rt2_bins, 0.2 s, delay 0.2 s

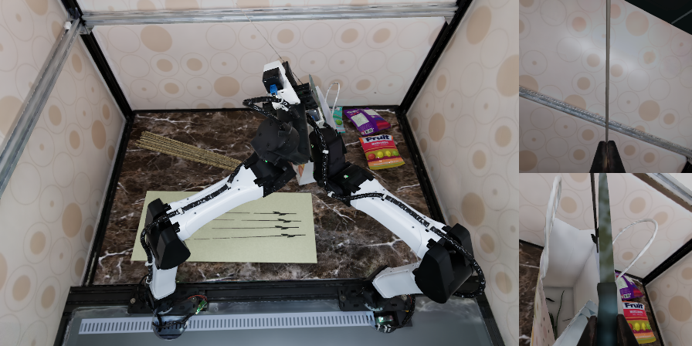R 395 -162 305, 95 -16 -28, -2 -89 45, 17. L 357 -34 549, 94 7 33, -7 -92 39, 1. Camera -172 27 985, 53 -1 -85, -1 -100 0

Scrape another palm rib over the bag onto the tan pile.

0 128 128 126 127 128 129 255 121 136 141 127 127 129 255
